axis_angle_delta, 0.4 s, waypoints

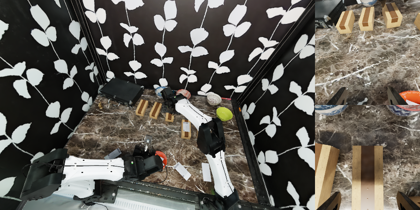R 496 -54 85, 48 -5 -88, -9 -100 2, 75. L 216 81 112, 85 -3 -53, -13 -98 -16, 59. Camera -61 19 797, 64 2 -77, 7 -100 3

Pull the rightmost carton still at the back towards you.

right position: 0.0 0.0 0.0; rotation: 0.97 0.15 -0.18 0.1; gripper: 7.5
left position: 0.5 -0.9 1.4; rotation: -0.88 -0.29 0.38 9.8; gripper: 6.0
